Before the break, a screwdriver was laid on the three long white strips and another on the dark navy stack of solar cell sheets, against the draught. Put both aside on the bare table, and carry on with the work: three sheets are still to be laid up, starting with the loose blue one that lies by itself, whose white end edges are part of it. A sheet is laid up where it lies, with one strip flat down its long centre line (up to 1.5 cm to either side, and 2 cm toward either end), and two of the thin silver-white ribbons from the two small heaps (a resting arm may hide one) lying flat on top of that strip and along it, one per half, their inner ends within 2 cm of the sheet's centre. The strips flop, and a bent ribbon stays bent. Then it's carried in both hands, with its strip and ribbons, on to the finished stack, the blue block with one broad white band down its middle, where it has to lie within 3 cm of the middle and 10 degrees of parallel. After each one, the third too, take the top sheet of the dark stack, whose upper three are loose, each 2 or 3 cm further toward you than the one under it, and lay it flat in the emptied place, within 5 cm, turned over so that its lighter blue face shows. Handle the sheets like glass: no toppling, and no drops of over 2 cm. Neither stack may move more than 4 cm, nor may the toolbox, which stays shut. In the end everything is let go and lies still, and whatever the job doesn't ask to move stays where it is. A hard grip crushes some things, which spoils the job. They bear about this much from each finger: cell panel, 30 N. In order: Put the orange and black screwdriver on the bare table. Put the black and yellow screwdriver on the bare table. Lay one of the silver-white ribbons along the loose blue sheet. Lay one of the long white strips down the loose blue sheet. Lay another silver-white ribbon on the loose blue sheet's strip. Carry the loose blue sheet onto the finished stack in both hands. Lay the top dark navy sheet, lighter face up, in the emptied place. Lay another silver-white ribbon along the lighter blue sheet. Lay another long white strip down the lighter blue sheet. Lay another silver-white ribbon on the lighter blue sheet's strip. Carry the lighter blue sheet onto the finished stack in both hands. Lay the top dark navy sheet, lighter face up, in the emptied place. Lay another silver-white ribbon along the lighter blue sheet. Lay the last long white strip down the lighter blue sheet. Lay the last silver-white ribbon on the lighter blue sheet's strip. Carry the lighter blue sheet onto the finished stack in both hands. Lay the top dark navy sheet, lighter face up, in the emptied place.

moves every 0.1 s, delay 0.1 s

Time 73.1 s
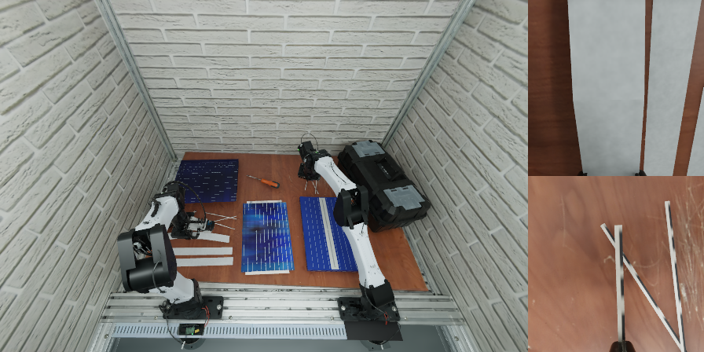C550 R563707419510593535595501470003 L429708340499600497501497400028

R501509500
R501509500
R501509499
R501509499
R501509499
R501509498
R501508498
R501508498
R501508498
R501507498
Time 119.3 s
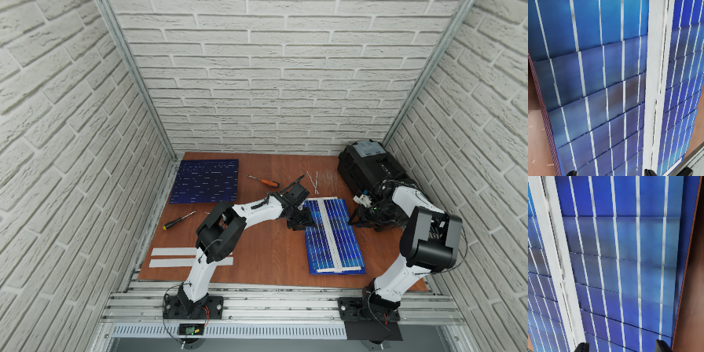C550 R599701350451587498587549500041 L555703350563578497578437503040

R513493491497500494500 L486488505501498503500
R513495493498500493500 L487490506501498502500
R514495494499500493500 L488490506
R514495495499500493500 L488489507
R514495495499500493500 L488490507
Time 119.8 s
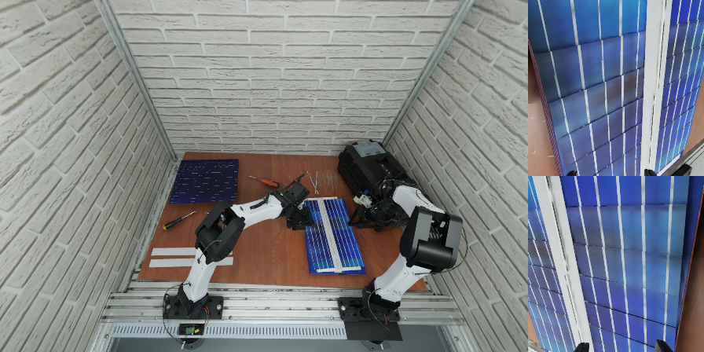C550 R598700349451587496587549499041 L554703350562579496579438504040

R513496496499499493500 L490491506
R511498497500499494500 L493495504
R507500497499499495500 L496500502
R504501498 L498503501
R502501499 L499503501
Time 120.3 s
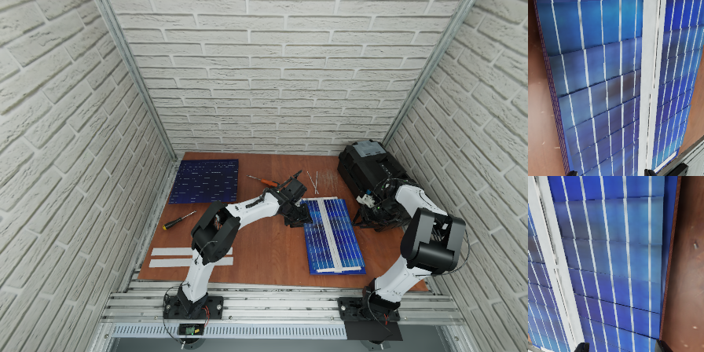C550 R602699348456590495590544499041 L551700351561579498579439504040

L500502501
hold
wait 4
L499500500501501502500
L497498500503502503500
L492494501507505507500
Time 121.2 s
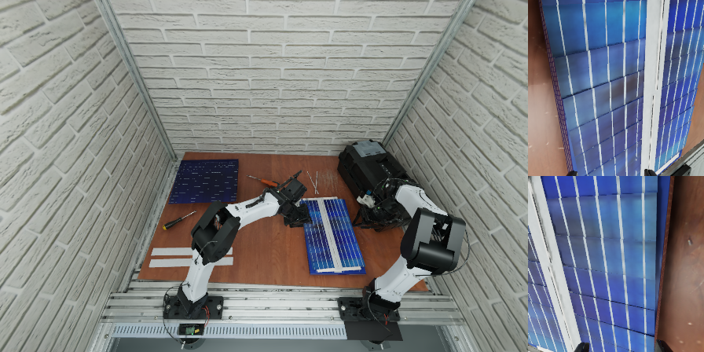C550 R602699348457590495590543499041 L551700352560580499580440503040

L487492500510508511500
L477488502515512517500
L467487503518514521500
L451487506522517526500
L440487509526520529500
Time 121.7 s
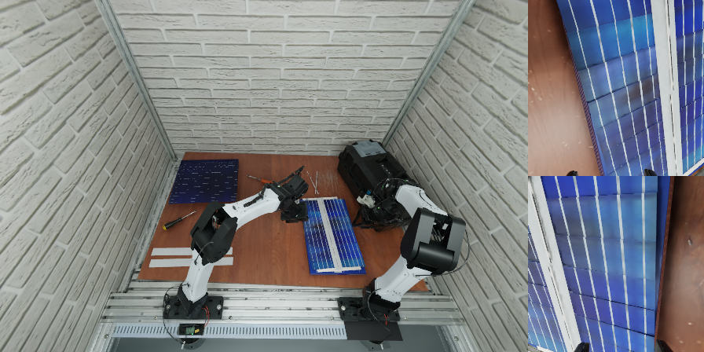C550 R602699348457590495590543499041 L544696354546588507588455483040

L429490514528522532500
L420495519529522534500
L411503523529521536500
L409506525529522537500
L412504528530523536500
